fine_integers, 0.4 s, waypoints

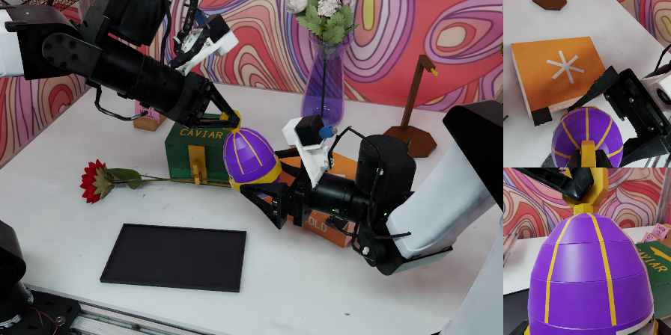R 230 -19 151, 22 97 -5, 98 -22 -2, 80. L 236 32 238, 39 -71 -59, -67 -66 34, 8. Camera -243 -130 566, 74 20 -64, 26 -97 0
23014,-1897,15135,-14139,-11141,-13321,8029,23601,3201,23762,22411,-7222,8760,777

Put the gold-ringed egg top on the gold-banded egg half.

22607,-1692,14796,-13867,-11499,-13091,3958,23230,3145,23277,22131,-8134,8645,0
